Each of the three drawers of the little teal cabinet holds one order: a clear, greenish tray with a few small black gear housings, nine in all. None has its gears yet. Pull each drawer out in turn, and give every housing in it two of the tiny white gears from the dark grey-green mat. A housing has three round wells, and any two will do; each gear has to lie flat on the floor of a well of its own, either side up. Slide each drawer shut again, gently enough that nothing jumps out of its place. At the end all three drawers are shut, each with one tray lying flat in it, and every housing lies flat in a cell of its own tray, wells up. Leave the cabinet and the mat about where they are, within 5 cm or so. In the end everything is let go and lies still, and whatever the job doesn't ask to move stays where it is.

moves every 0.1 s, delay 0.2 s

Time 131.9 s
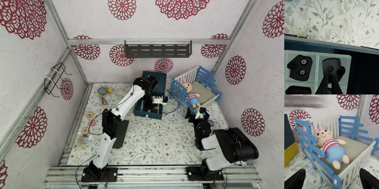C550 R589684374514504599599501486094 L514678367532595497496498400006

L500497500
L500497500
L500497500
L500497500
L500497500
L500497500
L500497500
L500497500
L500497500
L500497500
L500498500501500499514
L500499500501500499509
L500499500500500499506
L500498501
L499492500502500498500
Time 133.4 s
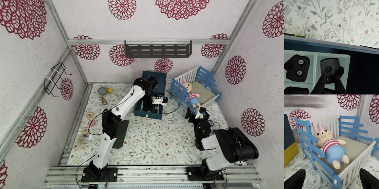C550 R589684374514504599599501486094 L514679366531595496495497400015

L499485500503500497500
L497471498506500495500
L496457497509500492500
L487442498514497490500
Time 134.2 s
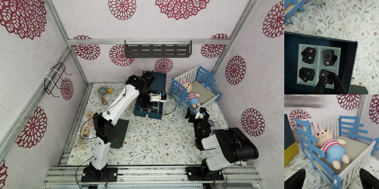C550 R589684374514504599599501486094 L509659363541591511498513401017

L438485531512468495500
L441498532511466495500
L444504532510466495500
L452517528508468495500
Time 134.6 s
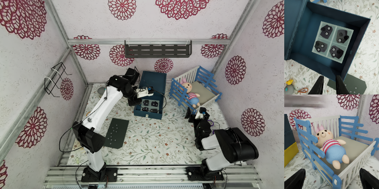C550 R589684374514504599599501486094 L490655367537589527523519405021

L457525527506470495500
L462537522503472495500
L466542519502474495500
L469548513501476495500
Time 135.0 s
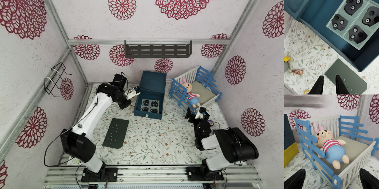C550 R589684374514504599599501486094 L473664370527589537551520416021

L471551509500478496500
L473552504500480496500
L475553501499482496500
L477547498500483496500
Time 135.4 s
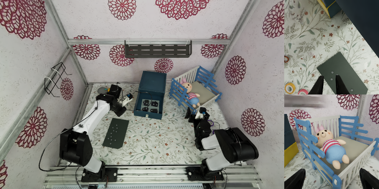C550 R589684374514504599599501486094 L462685367519592534569512429021

L478540499500484496500
L481530502501485496500
L482523504502486496500
L489521505500490497500
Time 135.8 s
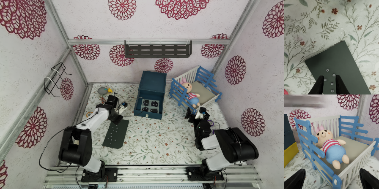C550 R589684374514504599599501486094 L454704361515595528580505440021

L494524504497493499500
L499523505495496499500
L499524502494497500500
L499516502497498500500
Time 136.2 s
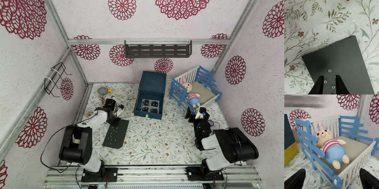C550 R589684374514504599599501486094 L451711360513596526585502447021

L499508504
L498505505
L498506504500498499500
L498506503
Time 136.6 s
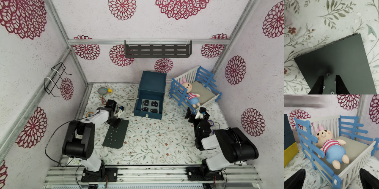C550 R589684374514504599599501486094 L451715359513597522585500448021

L498507502
L498507503
L498508502
L497508502499498499500
L497508502
L497509502498498500500
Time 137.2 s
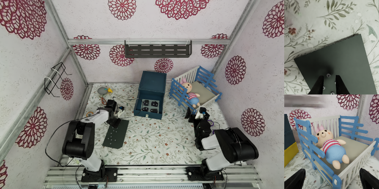C550 R589684374514504599599501486094 L451715359513597522585500448021

L498510501497498500500
L498510501497498500500
L498508502
L499506503
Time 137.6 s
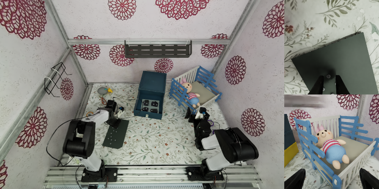C550 R589684374514504599599501486094 L450717359513597520585500448021

L499504503
L499504503
L498504503
L498504503
L499503504
L499501504
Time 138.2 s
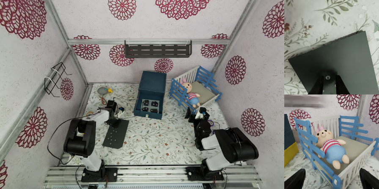C550 R589684374514504599599501486094 L450718358512598518586499448021

L499500504
L499499504
L500499503
hold
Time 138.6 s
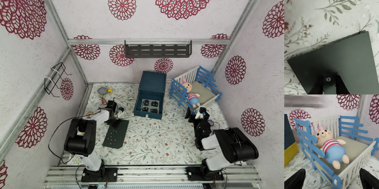C550 R589684374514504599599501486094 L450719359512598518586499449021

hold
hold
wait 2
L500500499500500500479
L500500498500500500479
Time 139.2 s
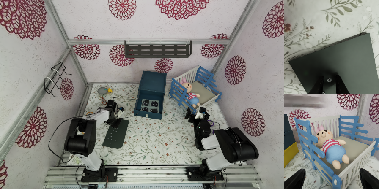C550 R589684374514504599599501486094 L450719359512597519586499450021

L500500498500500500493
L500500498500500500494
L500494500502500499494
L501488502504500499494
L501477505508501499494
L502466508512501498494
L506461512512500498494
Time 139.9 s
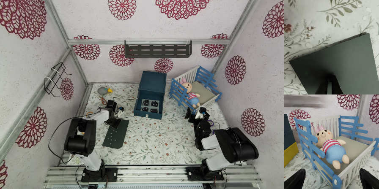C550 R589684374514504599599501486094 L450718360512597520586499450006

L510462515510500498494
L517460521507499497494
L521456523505498497494
L527448524504497497494
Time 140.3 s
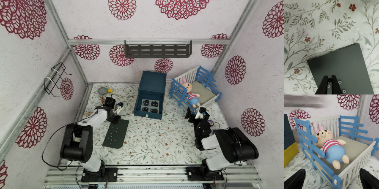C550 R589684374514504599599501486094 L451707365514594532587503451006

L530447521503496497494
L530449515501495497494
L529450509500494497494
L527450504499493497494
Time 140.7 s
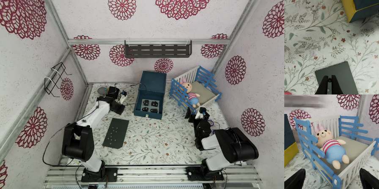C550 R589684374514504599599501486094 L461688377518589542588504452006

L527449501499493497494
L527451496499493497494
L526453492499493496494
L528459486497493496494
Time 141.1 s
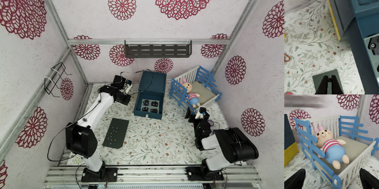C550 R589684374514504599599501486094 L473666382523585548590501456006

L530463483495494496494
L536474479493494496494
L539484476490495496494
L546504471486495497494
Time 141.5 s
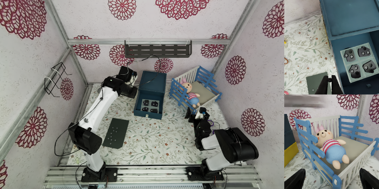C550 R589684374514504599599501486094 L484651381527582551591496459006

L552516470484495498494
L552533468482494500494
L550541470481494502494
L537545477483494505494
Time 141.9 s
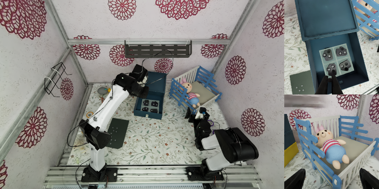C550 R589684374514504599599501486094 L502649374532585543591486461006

L528543485486494506494
L514542493489495508494
L507540499491496508494
L502533501493498507494
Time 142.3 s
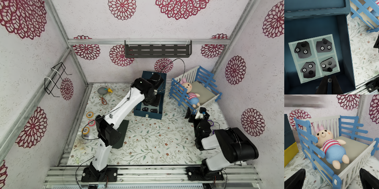C550 R589684374514504599599501486094 L517665367526593527593483467006

L500527501495499507494
L499516499497499505494
L499509498498500504494
L498504498499500503494
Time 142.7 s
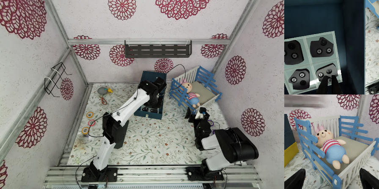C550 R589684374514504599599501486094 L518673368521595521594486470006

L498503498
L498505497499500503494
L498506497499500503494
L499506497499500503494
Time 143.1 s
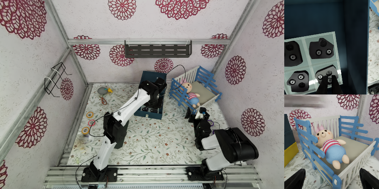C550 R589684374514504599599501486094 L518674368521596521594486470006

L499506497499501503494
L499506497499501503494
L500506498
L500507499
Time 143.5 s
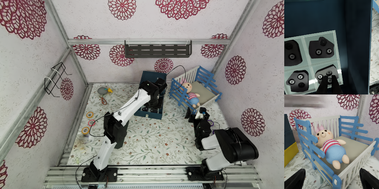C550 R589684374514504599599501486094 L518675367520596520595487470006

L500509499499501503494
L500509499499501503494
L500509499499501503494
L500507499
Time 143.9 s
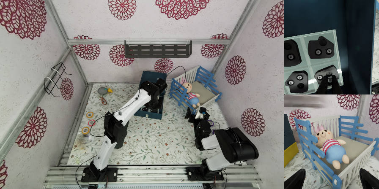C550 R589684374514504599599501486094 L518676367519596520595487470006

L499504499
L499503499
L499503499
L499503499
L499503499
L499503499
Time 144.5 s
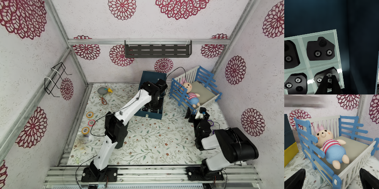C550 R589684374514504599599501486094 L518677367518596519595488470006

L499503499
L499503499
L499503499
L499502499
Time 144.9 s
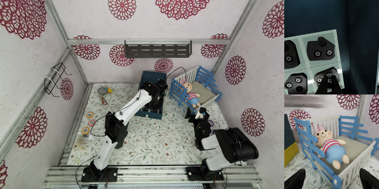C550 R589684374514504599599501486094 L518677367518596519595489470006

hold
hold
hold
hold
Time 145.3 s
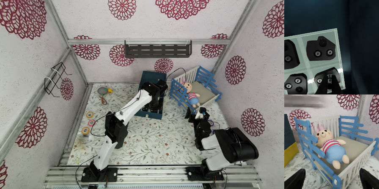C550 R589684374514504599599501486094 L518678367517597519595489470006

L500500500500500500514
L500500500500499500509
L500500500500499500506
hold
L500493500501500498500
L499487500502499497500
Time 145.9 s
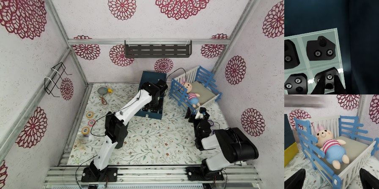C550 R589684374514504599599501486094 L518678367517597519595489470014

L497473498504499495500
L495459496507499493500
L492445491512498491500
L489432487516497489500
L487433481520496491520
L488442481523494492520
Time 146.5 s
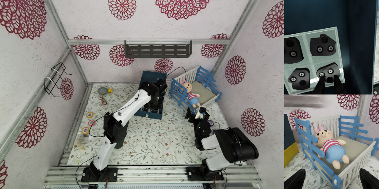C550 R589684374514504599599501486094 L516673366518596522595489469014

L488459481522493494511
L489469485522492495500
L490476490522491494500
L491479492523490493500
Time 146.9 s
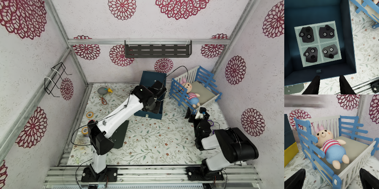C550 R589684374514504599599501486094 L511660354519590539595493469034

L491484493523491492500
L492487494523491491500
L493491496522491491500
L494494498522491490500
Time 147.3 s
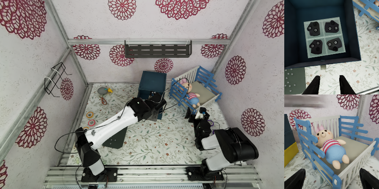C550 R589684374514504599599501486094 L507661348516584552596499471034

L495498501522492490500
L495501502522492490500
L497502505521493489500
L499502507520493488500
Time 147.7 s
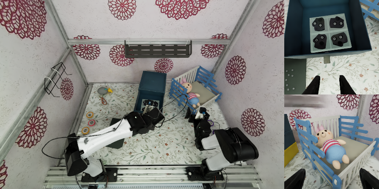C550 R589684374514504599599501486094 L504668344513575565597505475034

L500499510519494488500
L502496511518494488500
L504490514515495488500
L505487517513496489500
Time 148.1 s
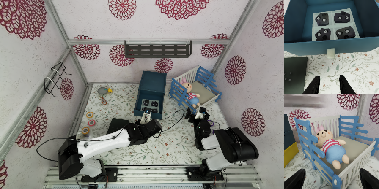C550 R589684374514504599599501486094 L501677343512566574597508478034

L507482523510497490500
L507481527508498492500
L506483525506498493500
L507485521505499494500
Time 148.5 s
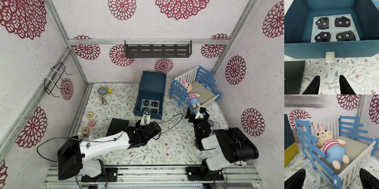C550 R589684374514504599599501486094 L502678346513559580598505480034

L509484513504501494500
L509482509504501493500
L509482507504501493500
L508483507503500493500
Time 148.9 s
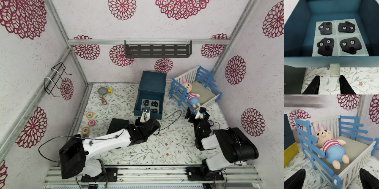C550 R589684374514504599599501486094 L502679350511558581598506482034

L508483506503500493500
L507483506503500493500
L506486505503500494500
L503491503502500496500
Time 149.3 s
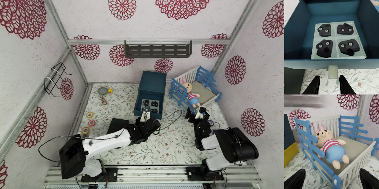C550 R589684374514504599599501486094 L503677351513557581598504482034

L501493502
L500495501
L500496500
L499497499
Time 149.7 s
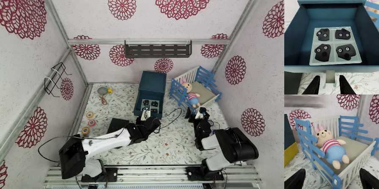C550 R589684374514504599599501486094 L504675352515555582598501482034

L499497499
L499498499
hold
hold
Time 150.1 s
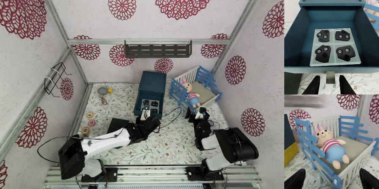C550 R589684374514504599599501486094 L504674352515554583598500482034

hold
L501501503
L501501506501500500500
L502501512502500500500
L503502517503500500500
L505504523504500500500
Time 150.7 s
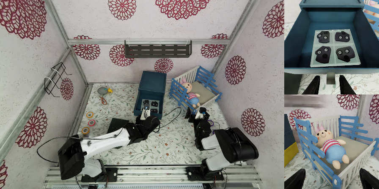C550 R589684374514504599599501486094 L504674353515554583598500482034

L508506528505501500500
L509505534506501500500
L510504538507501499500
L512502541509501499500
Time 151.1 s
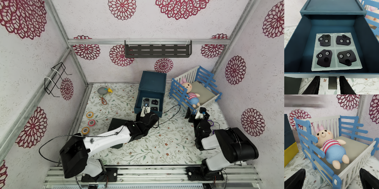C550 R589684374514504599599501486094 L504673360515550585598500482034

L514500544510501498500
L514498545510501498500
L514497545510501497500
L514496543510502497500
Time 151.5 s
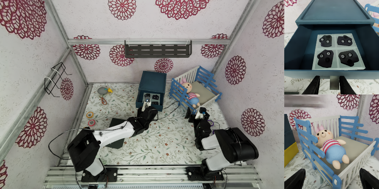C550 R589684374514504599599501486094 L506675372515544588598501483034

L513496540510502497500
L512496536508502497500
L512496533507502497500
L511497529505502498500
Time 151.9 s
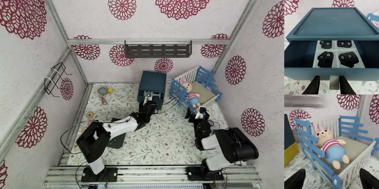C550 R589684374514504599599501486094 L508675384515537592598502483034

L510498526503501498500
L508501521
L507502518
L505505514
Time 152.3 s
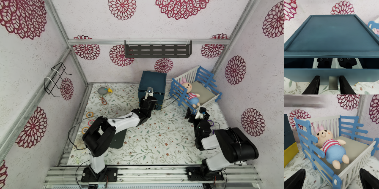C550 R589684374514504599599501486094 L510673393516533593598501482034

L505507512
L503509509
L503509506
L502510505
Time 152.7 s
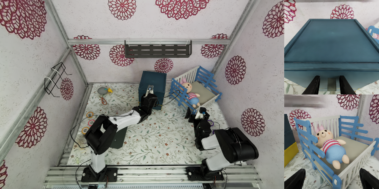C550 R589684374514504599599501486094 L511672396517532593598500482034

L502510505
L502510505
L502510505
L502509504
L501508504
L500506503
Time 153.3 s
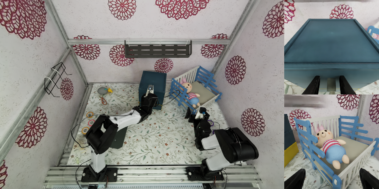C550 R589684374514504599599501486094 L512672397517532593598500482034

L499503502
L498501501
L498500501
L498499501
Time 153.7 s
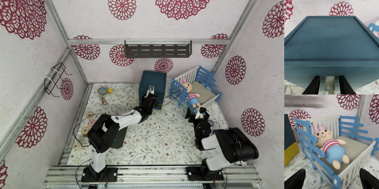C550 R589684374514504599599501486094 L512674397517533593598500481034

hold
hold
hold
hold
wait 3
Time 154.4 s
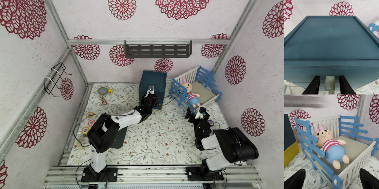C550 R589684374514504599599501486094 L512674397518533593598500481034

L498499495
L498498490
L497498483
L495498476
L496500474
L499498476
L503508480503501497500
L505520481502501497500
